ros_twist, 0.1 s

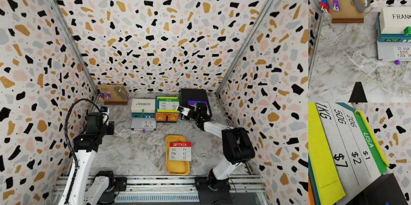R 462 -157 143, 73 56 -39, 65 -40 64, 0. L 268 305 248, 71 0 -71, 0 -100 0, 0. Camera -100 59 905, 63 -2 -78, -1 -100 2

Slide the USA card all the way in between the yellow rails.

right_twist: {linear: {x: 0.000, y: 0.000, z: 0.000}, angular: {x: 0.00, y: 0.00, z: 0.00}}
right_gripper: {position: 0.000}
left_twist: {linear: {x: 0.000, y: 0.000, z: 0.000}, angular: {x: 0.00, y: 0.00, z: 0.00}}
left_gripper: {position: 0.000}
